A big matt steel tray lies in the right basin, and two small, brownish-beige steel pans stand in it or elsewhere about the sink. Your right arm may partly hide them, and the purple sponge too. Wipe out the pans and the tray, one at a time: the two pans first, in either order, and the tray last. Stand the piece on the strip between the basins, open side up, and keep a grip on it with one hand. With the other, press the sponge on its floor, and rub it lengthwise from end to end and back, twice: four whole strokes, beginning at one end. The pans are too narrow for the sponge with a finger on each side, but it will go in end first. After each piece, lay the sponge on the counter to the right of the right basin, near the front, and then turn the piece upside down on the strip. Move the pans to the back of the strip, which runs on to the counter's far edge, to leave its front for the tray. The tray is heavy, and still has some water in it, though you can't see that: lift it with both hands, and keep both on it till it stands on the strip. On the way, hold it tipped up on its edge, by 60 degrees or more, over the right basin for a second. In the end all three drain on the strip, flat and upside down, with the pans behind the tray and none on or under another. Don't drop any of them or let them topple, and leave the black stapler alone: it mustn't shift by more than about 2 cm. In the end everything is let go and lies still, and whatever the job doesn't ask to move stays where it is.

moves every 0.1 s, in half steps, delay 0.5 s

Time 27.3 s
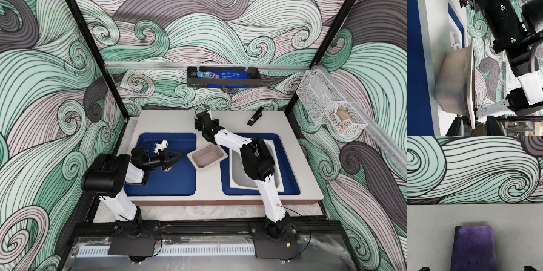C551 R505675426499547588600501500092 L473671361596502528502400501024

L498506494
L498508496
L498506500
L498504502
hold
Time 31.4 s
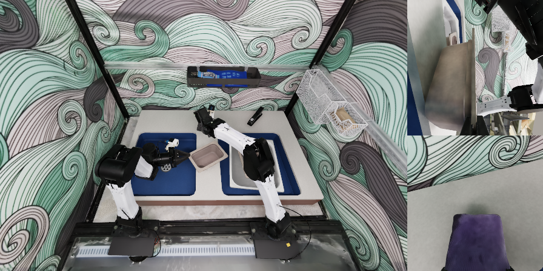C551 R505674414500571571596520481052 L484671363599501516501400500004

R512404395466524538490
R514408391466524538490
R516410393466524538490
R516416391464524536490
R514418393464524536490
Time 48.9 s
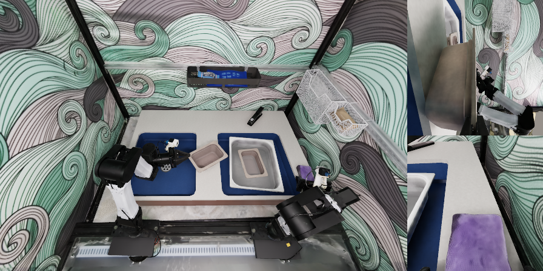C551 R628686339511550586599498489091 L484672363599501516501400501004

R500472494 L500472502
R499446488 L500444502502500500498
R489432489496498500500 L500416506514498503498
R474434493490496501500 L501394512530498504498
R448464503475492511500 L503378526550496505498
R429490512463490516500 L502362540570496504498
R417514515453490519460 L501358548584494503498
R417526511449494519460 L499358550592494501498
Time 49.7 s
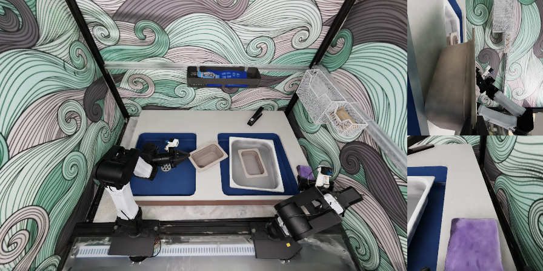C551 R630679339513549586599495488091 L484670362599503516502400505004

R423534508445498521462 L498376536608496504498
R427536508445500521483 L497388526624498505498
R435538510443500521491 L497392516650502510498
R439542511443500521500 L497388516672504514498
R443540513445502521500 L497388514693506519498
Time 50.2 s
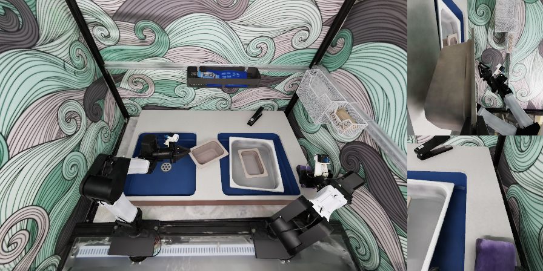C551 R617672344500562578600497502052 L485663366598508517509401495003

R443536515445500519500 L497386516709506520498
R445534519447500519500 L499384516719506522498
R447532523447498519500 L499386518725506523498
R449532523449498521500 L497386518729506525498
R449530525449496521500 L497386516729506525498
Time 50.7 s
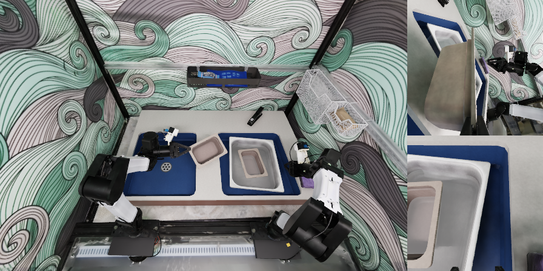C551 R602677351484582556599511513035 L485662366598510518519418446003

R446528527449496521500 L497392522725504523498
R444526529449494521500 L495396524719502522498
R459518510461496516500 L495396522701502519498
R475510487473500511500 L497394520685502516498
R486502469482504507500 L498408544656494511498
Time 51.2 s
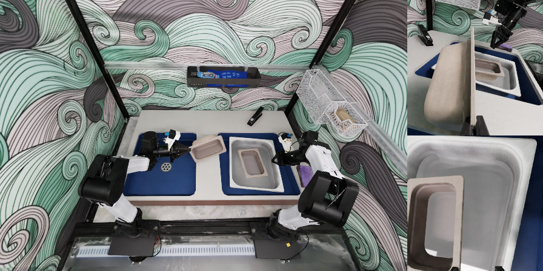C551 R590682361468590529595528515035 L486660363598510515515500401004

R490498471486504503500 L498420568634486508498
R493498478488504503500 L499434590616480503498
R493498480490502501500 L500434606608476502498
R495498484492502502500 L500420612606476500498
R497498490 L502404614608478500498
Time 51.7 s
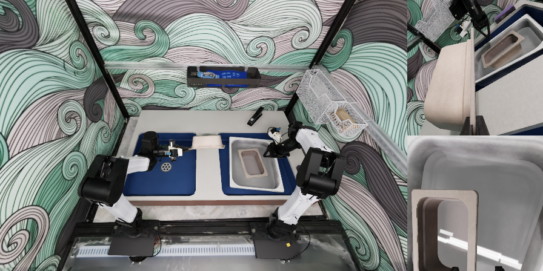C551 R584686367460591512591538514035 L486662362598511518504574433003

R498498494 L499388590596484495498
L499392588590486495498
L501398588586490497498
L502410598584490497498
L500420600578490496498
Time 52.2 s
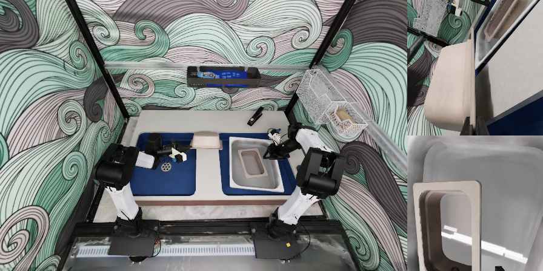C551 R584686365459591508591540510035 L487675375594514530501589454003

L499432586572490496498
L498446576564490498498
L495462560556488497498
L491472550548488495498
L490470541540488494498
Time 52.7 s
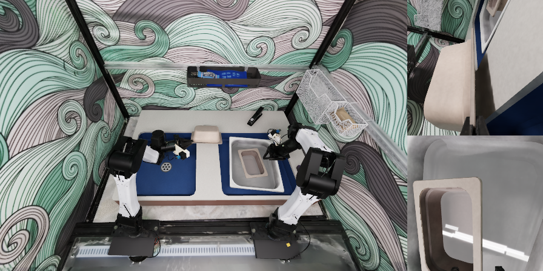C551 R584686364459591507591540510035 L488680388593511535499596472004

L490476537532488496498
L488480535524486495498
L488484535520486495498
L488488535516486497498
L488488535514486497498
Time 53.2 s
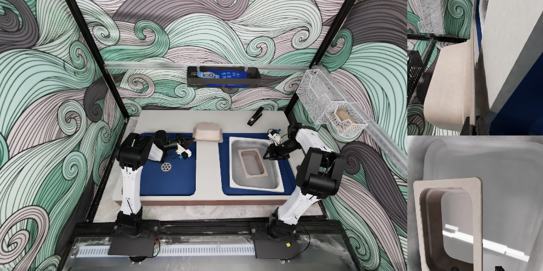C551 R583685364459591508591540510035 L490685393594505534499599489004

L488490535510486497498
L486494533508486496498
L486498533506486498498
L486502533504486498498
L486502533502486498498
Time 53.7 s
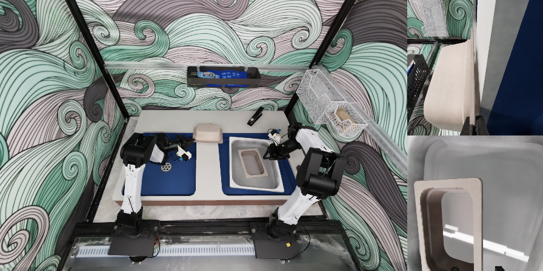C551 R583685364459591508591540510035 L490687393594502534500600496003

L486500533502486498498
L486500531502486498498
L486500533500486498498
L486500531500484498498
L486500531500484498498
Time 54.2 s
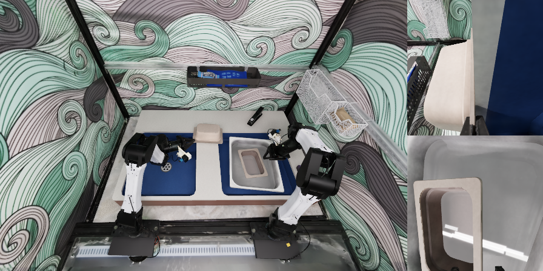C551 R584685364459591508591540510035 L490688394594500534500600500003

L486500529500484500498
L486500529500486500498
L486500527500486500498
L487500523500488500498
L487500515500490500498
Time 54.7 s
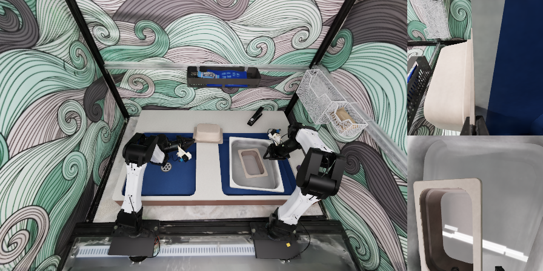C551 R584685364459591508591540510035 L490688394594499534501600500003

L489500509500492500498
L492500508
L492500506
L492500504
L494502502
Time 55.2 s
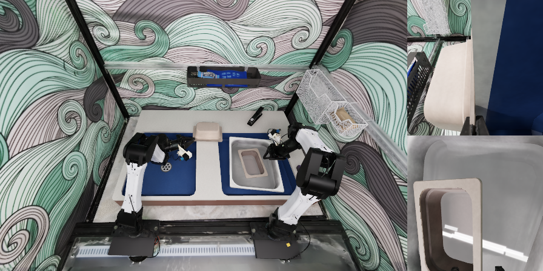C551 R584685364459591508591540510035 L490688397593499537501600500003

L494500500
L494500500
L496500500
L496500498
L496502498
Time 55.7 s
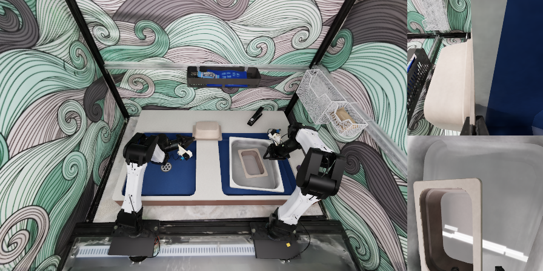C551 R584685364459591508591540510035 L489688397592499539501600500003

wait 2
L500500496
L500500496
L500500496
L500500496500502500531
L500500496500502500531
L506498492500506500521
L527492479504514500500
L533488476506516498500
L529488480504514498500
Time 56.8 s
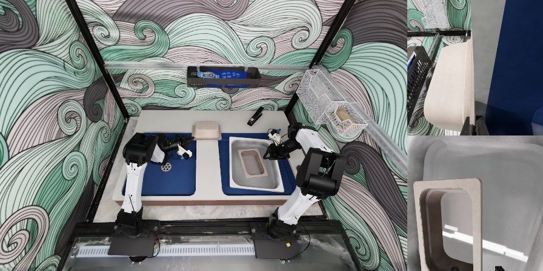C551 R584685364459591508591540510035 L488688399591499542501600500012

L493490474504518498500
L458490472504518498500
L446486471496510496500
L443484473486500493500
L469468474477490487500
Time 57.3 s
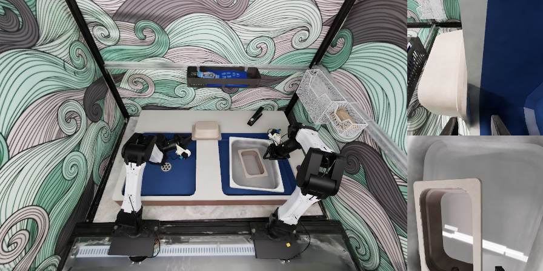C551 R584685364459591508591540510035 L487690399590501544500600498033

L489446479475480483500
L499430490473470480500
L502428496471464478500
L504434502469460478500
L500442506467458478500
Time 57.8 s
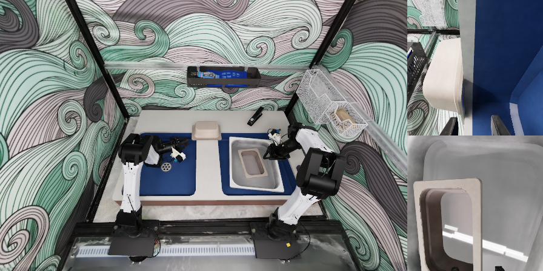C551 R584685364459591508591540510035 L479692393592502540502599489033

L497448510465456478539
L497452510463454476539
L499458510463452476521
L499462510461450476500
L497464510461450476500
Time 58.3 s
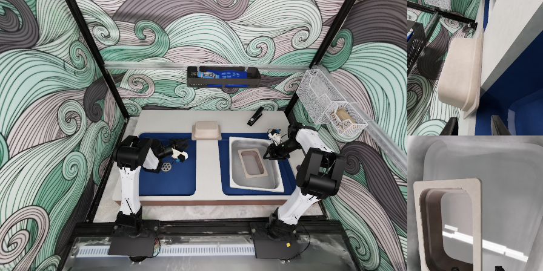C551 R584685364459591508591540510035 L482684389584503554515595471033

L495464512463448476500
L495468512463448476500
L497474510463446476500
L497476512463446474500
L499472516468446472500
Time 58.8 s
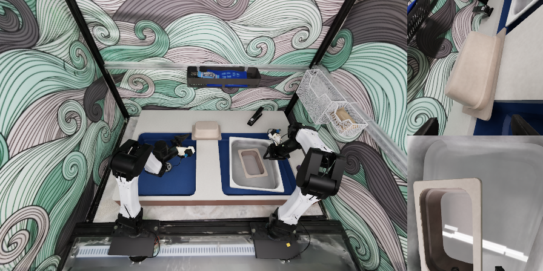C551 R584685364459591508591540510035 L487677388570509570533584457071

L501466520472444470500
L501462520474444468500
L503464518476444467500
L503464518476444467500
L505468518478444465500
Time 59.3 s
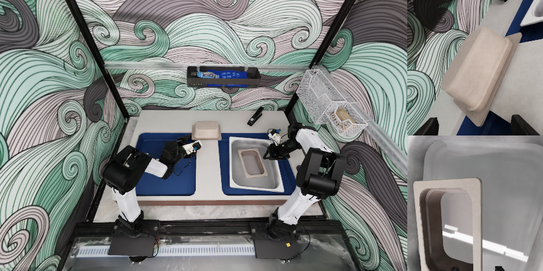C551 R584685364459591508591540510035 L492675388552521583553568450071

L505474516478446465500
L507488516478446463500
L507506516476448465500
L509520517474448464500
L509522515476450463500
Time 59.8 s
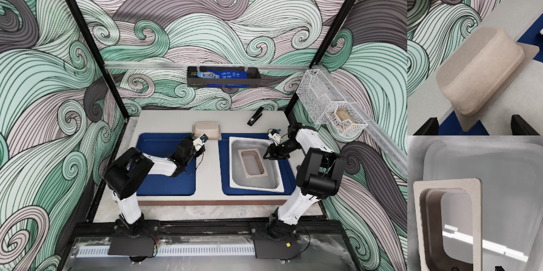C551 R584685364459591508591540510035 L498672390532530590575550457071

L509520515478452463500
L505520512482456465500
L501516510486462471500
L498512508489468475500
L496508508493474480500
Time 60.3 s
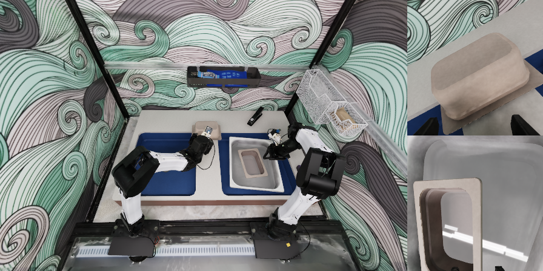C551 R584685364459591508591540510035 L503673393515539591593527474071

L498504508495478482500
L499500510497480484500
L503500510497480486500
L505498510497482486500
L502494508499484490500
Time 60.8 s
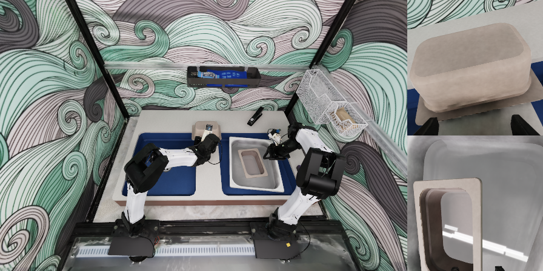C551 R584685364459591508591540510035 L506678395505548588599509490071

L498490506502488494500
L496486506504490496500
L496484506504492498500
L496484508506494498500
L496484508506494498500
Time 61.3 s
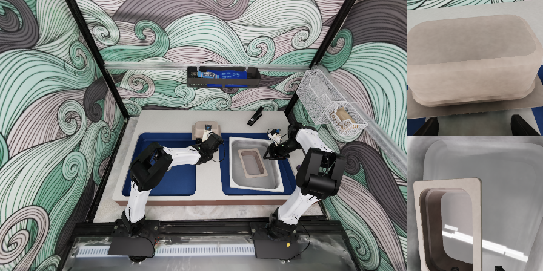C551 R584685364459591508591540510035 L507681396502552585600501497072

L498484508506494498500
L500484506504496498500
L500490504
hold
hold
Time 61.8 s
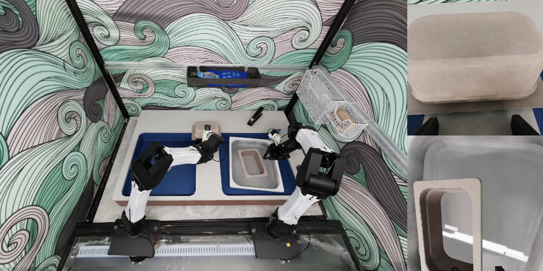C551 R584685364459591508591540510035 L506681396501552585600500500072

hold
hold
hold
hold
hold
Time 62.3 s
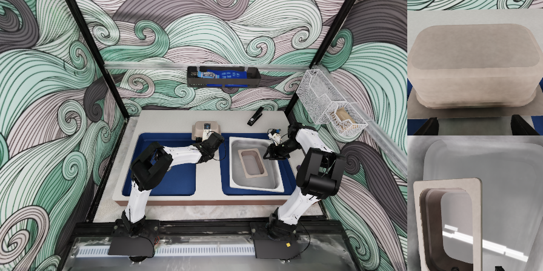C551 R584685364459591508591540510035 L506679397499550586600499502072

R490522503 L499502516
R480542505 L500502532
R473554509 L503500552
R477554515 L502498568
R485552521 L498496580
R487556521 L497498584
R485558519 L495500590
R483558517 L491500594
R487548515 L489502594
R491540514 L489502594
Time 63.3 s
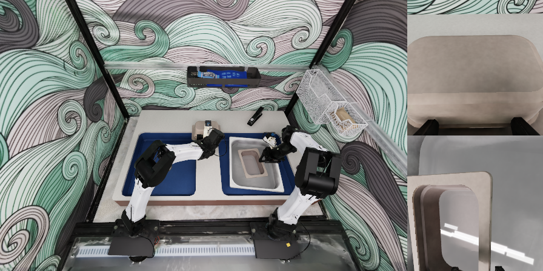C551 R579693364459591507591540511035 L508679405499550587600498502072

R497530512500502500489 L489502590500504502500
R499522510498502500489 L489504586
R502518506498502500494 L488504571
R502516504 L488502563
R502516502496500500475 L489504551
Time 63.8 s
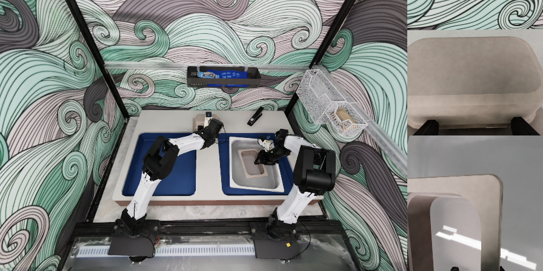C551 R575701365459591507591540511035 L508679421499550587600498502072

R500516502496500500475 L489504547
R498512502496500502483 L488506533
R498512500496500502483 L487506523
R498482498496500506483 L484494501
R498452498495500510490 L485480487
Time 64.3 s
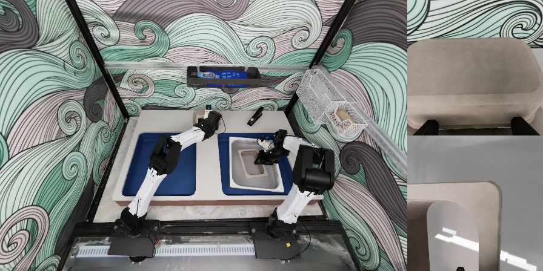C551 R576702366460591509591539511017 L509678434500550587600498502072

R498426500495500512490 L483470475
R496400498497500516490 L478444467503502490500
R492378502501500520490 L476412467507504478500
R490374499503500522490 L478406467508504470500
R474366495503502526490 L474406472510506459500
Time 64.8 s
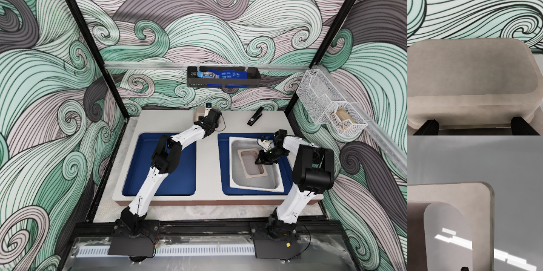C551 R576702366460591508591539510017 L508680435499551586600499501072

R461362490502506528490 L463418474509506450500
R457374488504506528490 L465436480507506454500
R443374487507516526490 L463440478507508450460
R427372486509522525490 L468440472509512444460
R433384488509520523490 L477446475509512454470
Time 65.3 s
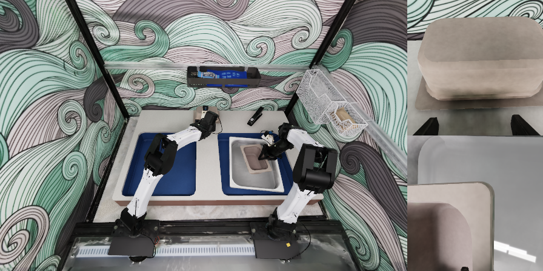C551 R578689367459591504591541508017 L504676427503554584600494500072

R418390493511526523490 L477442477511514453491
R412400497511534521490 L479442475511516449495
R416412499513534517490 L480452469509516454500
R408422499515538517490 L478452471509516454500
R410432501513542515490 L484448469511518453500
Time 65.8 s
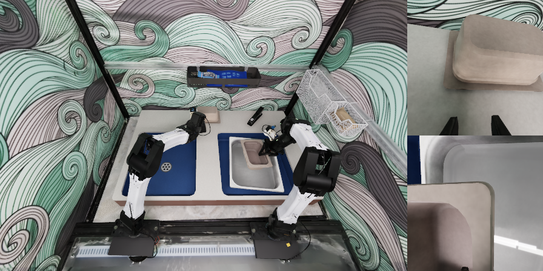C551 R572677365455589504589545500017 L492675420516556581596472500028

R417438509515542513490 L484452465508518456500
R415438515519546511490 L482454461507520454500
R415436519521550511490 L482454459507522452500
R425434522523546511490 L484456459508522456500
R421432524527548514490 L485458453506524456500
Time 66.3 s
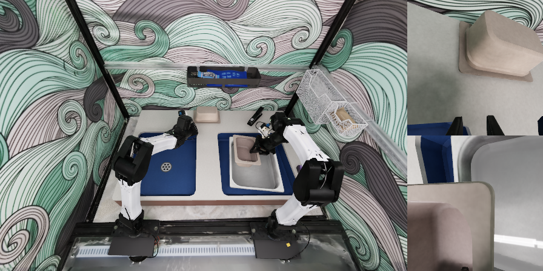C551 R557670362455589510587546484017 L485675413532552579587450497024

R420432526529554516490 L489458445507528454500
R432432528531548516490 L493456452508526460500
R426430528531550518490 L491456445506528458500
R422428530533556518490 L491456437505530454500
R440426535535548520490 L497456446506526462500
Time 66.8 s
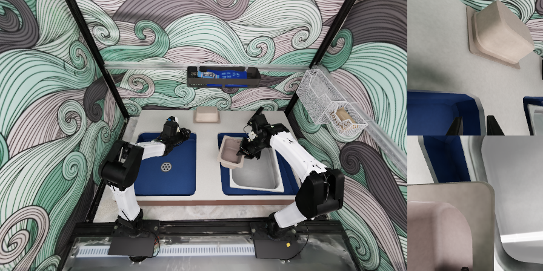C551 R541670359462591517584541464017 L478678405548547574573432495024

R432430528535550522490 L497456438504528460500
R430432526535556522490 L498454428504532458500
R433440524535562520490 L493456409501536454500
R427450518533562522490 L491458403497538454500
R440464527529558520490 L502450400499540454500
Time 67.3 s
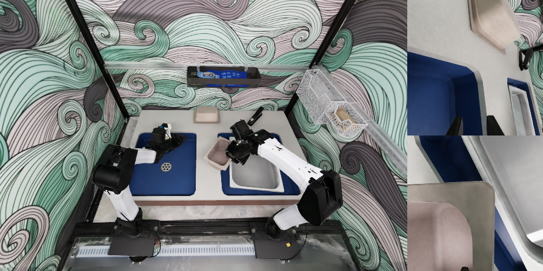C551 R527671354472592526575538446017 L472680395565538566555417495024

R454472535527554518490 L506446396499540454500
R467480546525542515490 L510444394498538456500
R473480551523532513490 L510442400500536462500
R475472551525522515490 L508444424506530470500
R477474549523516513490 L508446436507526476500
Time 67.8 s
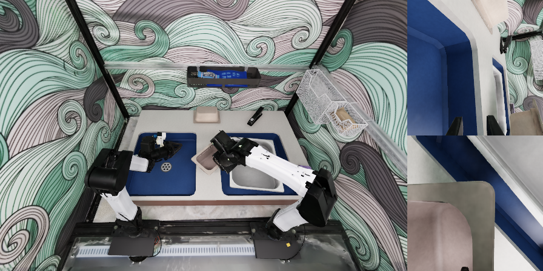C551 R517674348482592534561538430017 L469681381581526553532405498024

R479474545523512511490 L505450442507522480500
R482480543522508509490 L505460442505520482500
R484486539518508507490 L503464448505518484500
R486490535516506507490 L502466458507516488500
R488490531514506507490 L500474468507512490500
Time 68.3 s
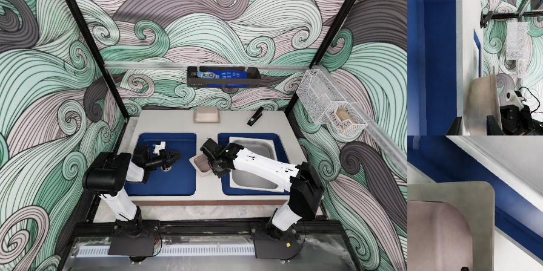C551 R515680348490593535550535421017 L470677366591511539511401502024

R490494528512504507490 L497482476506510494500
R491500526510504507490 L497488480506508496500
R493504524510504507490 L497492484506506498500
R491510522508504504490 L499494486506506500500
R493510520506504504490 L497496486504506500500
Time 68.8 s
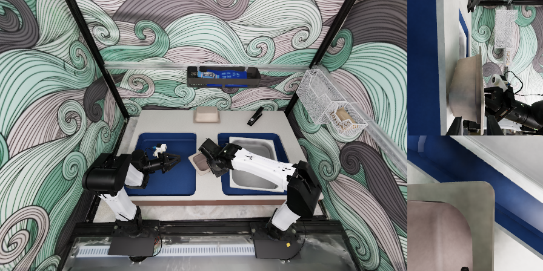C551 R513681350490592538549538421017 L472673360595503532502400504024

R493510518506504504490 L499496486504506500500
R493510518506504504490 L499496488
R493508518506504504490 L499496490
R493508518506504504490 L498494496
R493508518506504504490 L500494498
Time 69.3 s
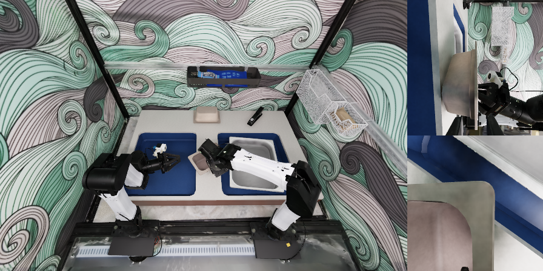C551 R513681351490591540548540422017 L472672359595502531501400503024

R493508518506504504490 L500494500
R493508518504504504490 L500494500
R493508518504504506490
R493508518504504504490
R493508518504504504490
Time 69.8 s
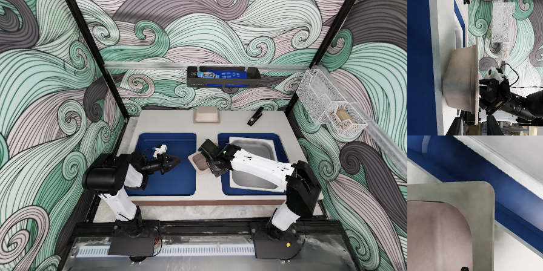C551 R513681351490591540549540422017 L471672357596502529501400503024

R493508518504504504490
R493508518504504504490
R493508518504504504490
R493508518504504504521
R493508518504504504521
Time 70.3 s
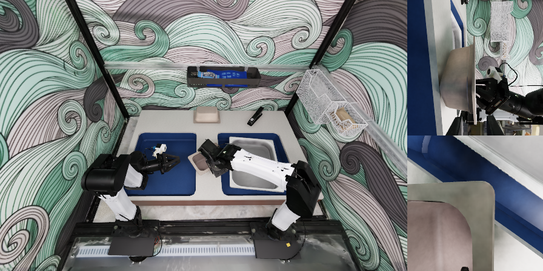C551 R513681351490591540549540422017 L471671357596501529501400501024

R495508516504502504518
R504496506
R504486500
R504484498
R507470490
R509454484
R509432476
R509414476
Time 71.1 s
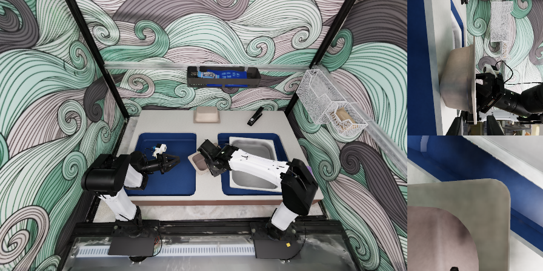C551 R511684354489590541546542422036 L471671357596501529501400501024

R508404472
R514404469
R526412473506498496500
R535418478512496497500
R561444483519490489500
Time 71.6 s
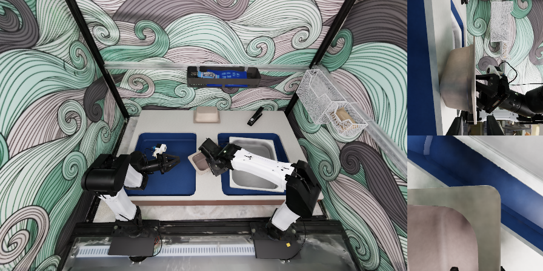C551 R512678352488590542546542422036 L471671357596501529501400501024

R577468490521484481500
R590492495525480475500
R594500505530478474500
R591498513534476474500
R587492519536474474500
